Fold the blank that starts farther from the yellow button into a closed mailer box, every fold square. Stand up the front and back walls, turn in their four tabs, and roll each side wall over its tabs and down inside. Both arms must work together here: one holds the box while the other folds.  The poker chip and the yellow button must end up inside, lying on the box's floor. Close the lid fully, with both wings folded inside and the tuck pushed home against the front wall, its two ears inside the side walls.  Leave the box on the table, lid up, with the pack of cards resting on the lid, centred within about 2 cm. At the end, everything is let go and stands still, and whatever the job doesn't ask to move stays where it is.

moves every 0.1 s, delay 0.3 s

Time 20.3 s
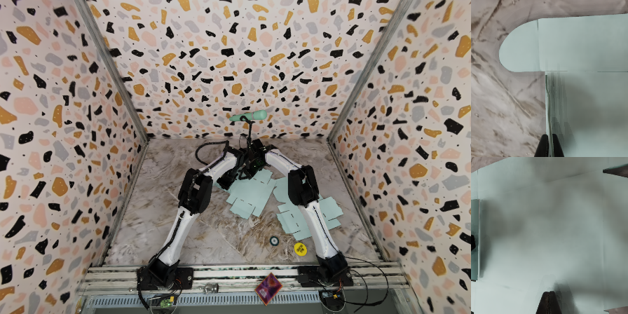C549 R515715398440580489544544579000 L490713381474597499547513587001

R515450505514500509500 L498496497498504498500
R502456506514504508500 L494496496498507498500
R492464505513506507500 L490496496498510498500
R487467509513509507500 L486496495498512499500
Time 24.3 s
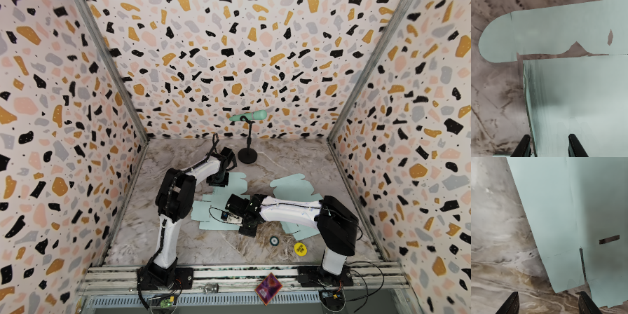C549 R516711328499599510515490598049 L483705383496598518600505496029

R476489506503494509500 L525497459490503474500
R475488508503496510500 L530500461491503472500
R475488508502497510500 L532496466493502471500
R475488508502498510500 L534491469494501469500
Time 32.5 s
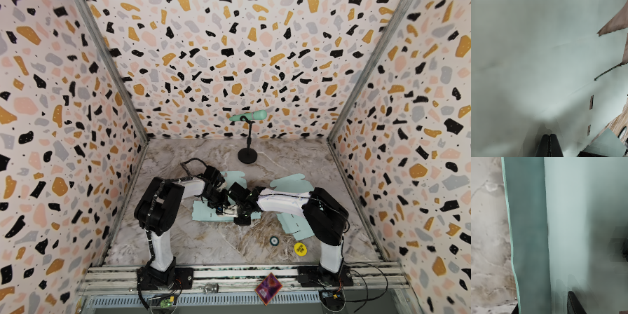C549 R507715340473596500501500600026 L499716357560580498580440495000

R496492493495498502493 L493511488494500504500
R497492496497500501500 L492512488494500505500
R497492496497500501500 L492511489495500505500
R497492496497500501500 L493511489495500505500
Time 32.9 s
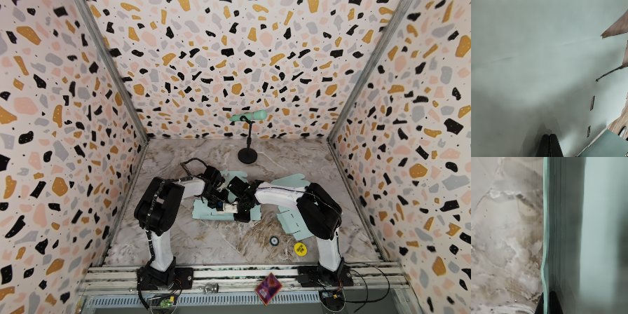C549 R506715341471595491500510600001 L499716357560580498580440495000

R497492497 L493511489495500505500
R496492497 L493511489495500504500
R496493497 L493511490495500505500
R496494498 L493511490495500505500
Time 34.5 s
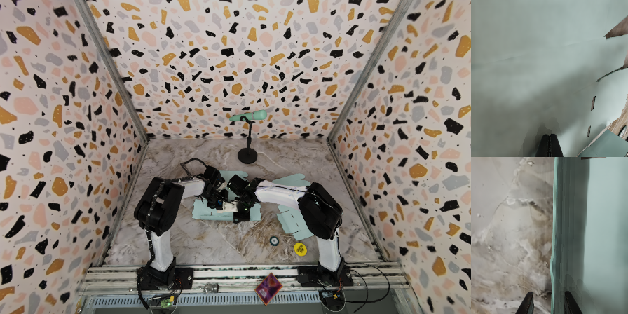C549 R505713339469594486500515599025 L499716357560580498580440496000

R508469504507507501500 L493511489495500505500
R511465502506508500500 L494511490496500504500
R517478502503513496500 L494499500499497505500
R522492503501517493500 L494487509502494506500
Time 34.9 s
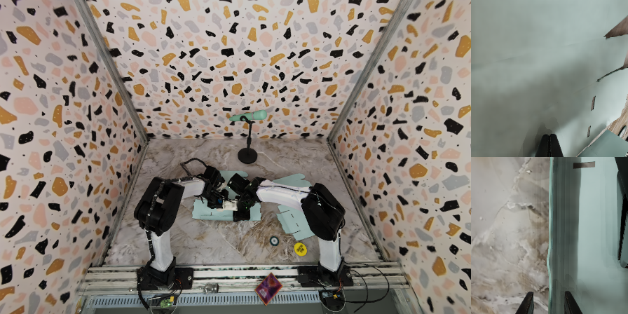C549 R505706341466594492502510600025 L499716357560580498580440496000

R522501505500517491500 L494480514504493506500
R525507510498521491500 L491472527511489507500
R526510515496524491500 L489464537517486506500
R522510513497519493500 L493465535517488503500
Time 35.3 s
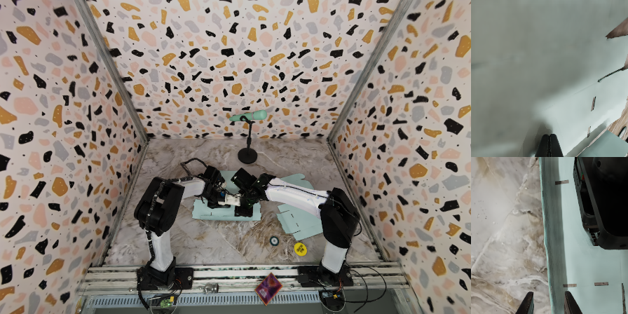C549 R507698341465594499513506599025 L499716357557582498582443497000

R524511517496521493525 L496468540519490500500
R525511519496523493525 L498475545521490499500
R527512521495527492512 L497479550523490499500
R528512523495529492500 L496480553524489499500
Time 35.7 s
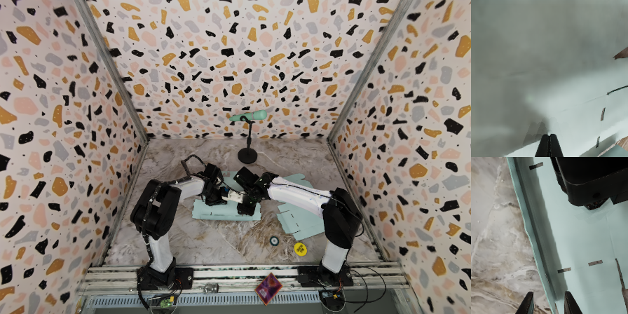C549 R512698345469595503533508594043 L494714363547588512588453500000

R527513523495529492500 L495483553524489500500
R526513524494529492500 L495485553524489500500
R519515530494529493500 L498492542519492499500
R512517535493528493500 L500498531514494497500
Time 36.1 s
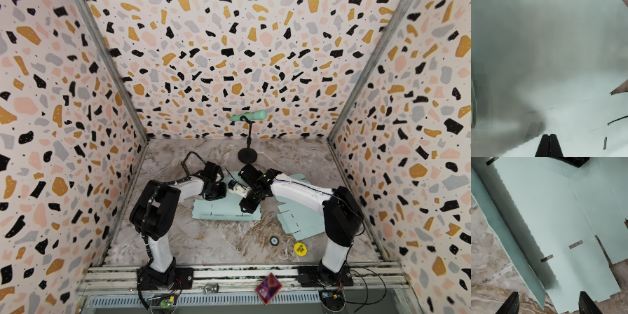C549 R518698350473596505554510584049 L492713372541587528590457500000

R507519537493528494500 L502497523511496495500
R507520537492528494500 L504496520509497495500
R508520535492528494500 L503499514507498495500
R509520535491528494500 L501502509505498496500
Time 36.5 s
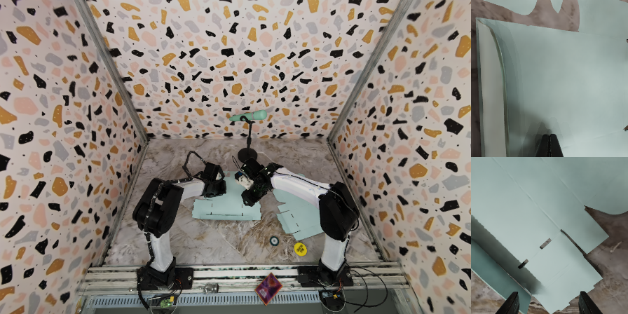C549 R520700360478597506574513566049 L491715379537584539591459500000

R509521535491528493500 L499505504504499496500
R509521534490528493500 L497509501502499497500
R510522533490528493500 L496508500
R511523531490528493500 L496508499
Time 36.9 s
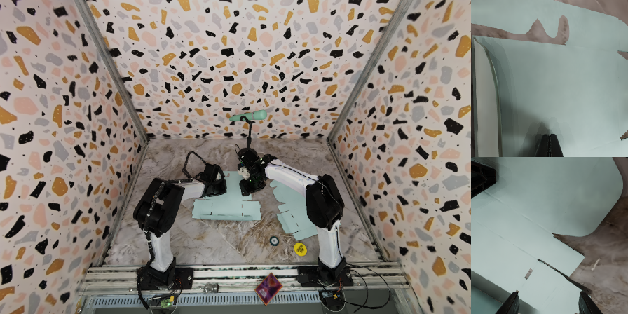C549 R519702371480598505588516544049 L492715381539581544590457498000

R513522524491524493500 L496508499
R513521518491521493500 L495508499
R513520514491518493500 L495509499
R512519515492516493500 L495508499
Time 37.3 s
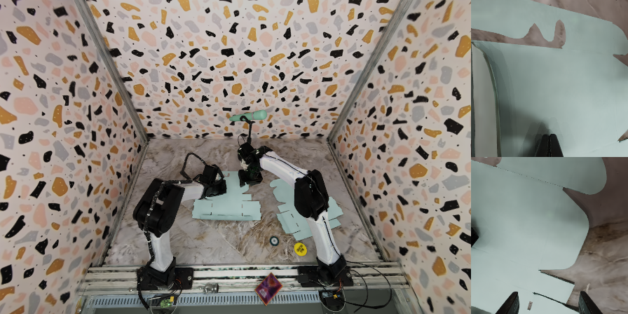C549 R518705383482598504597517520049 L492715381541579546589455497000

R512525509493512494500 L495508499
R513530502494508494500 L495508499
R513532498495505494500 L495508499
R511532498496503494500 L495508499
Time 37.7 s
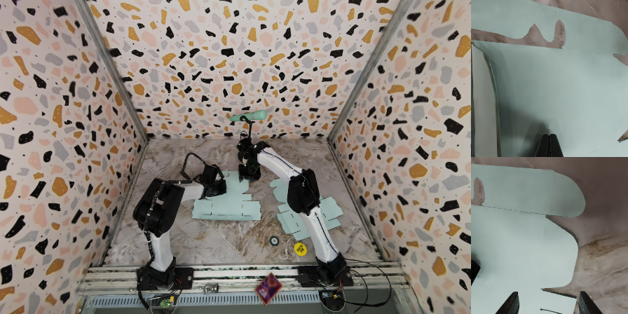C549 R518706388483599503598516505049 L492715381541579546589455497000

R509530501497502495500 L496508499
R507528502498502496500 L495508499
R507530502498502495500 L495508499
R507533500497502495500 L495508499
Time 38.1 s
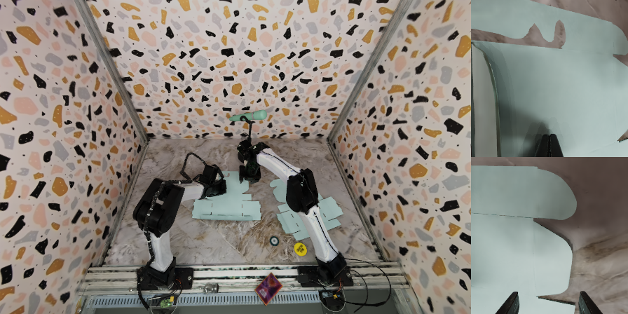C549 R519709387485599501599515502049 L492715381541579546589455497000

R507531501497501495500 L495508499
R507529500497501495500 L495508499
R508527499497501495500 L495508499
R508524499497501495500 L495509498
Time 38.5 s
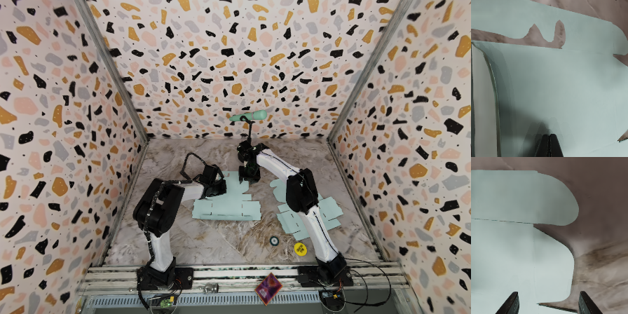C549 R518711388484599501599516502049 L492715381541579546589455497000

R508523499497501495500 L496508499
R508522499497501495500 L495508499
R508520499497501496500 L495508499
R507514499498501497500 L495509498
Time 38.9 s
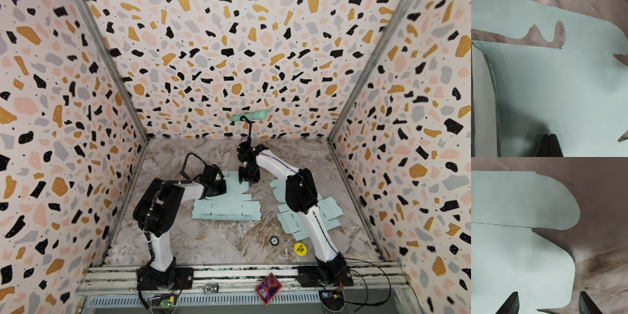C549 R518712388485599501599515502049 L492715381541579546589455497000

R505506500 L495508499
R505506500 L495508499
R496505501 L495508499
R486505502 L495508498
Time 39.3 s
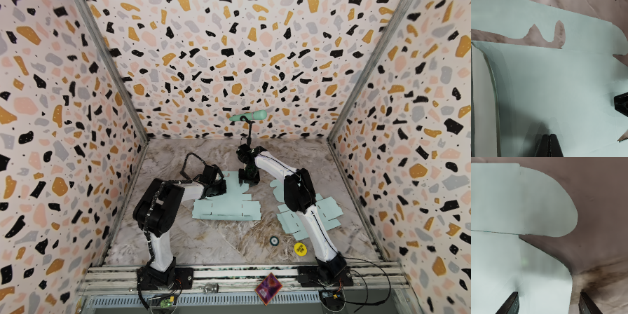C549 R519716387487599499599513501049 L492715381541579546589455497000

R482504503 L495508498
R482504501 L495509498
R483504496 L495509498
R482504496 L495508498
R482503496 L495508498
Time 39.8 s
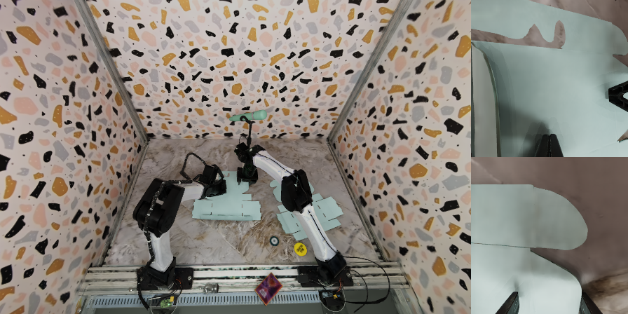C549 R516716390488599501599512500049 L492715381541579546589455497000

R481502495 L495508498
R481498495500499504500 L495509498
R480493496500499504500 L495509498498498500500
R480489495500498504500 L495509498498498500500
